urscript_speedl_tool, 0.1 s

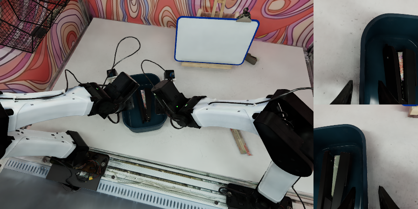R 25 654 407, -21 70 68, 98 15 14, 38. L -132 660 402, 3 83 56, 98 -15 16, 39. Camera 716, 0 86 51, 100 0 0

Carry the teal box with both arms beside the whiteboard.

speedl(in_tool([0.000, 0.000, 0.000, 0.00, -0.03, 0.03]), a=5) # right
rq_move(163) # right
speedl(in_tool([0.000, 0.000, 0.000, 0.00, 0.00, 0.00]), a=5) # left
rq_move(162) # left
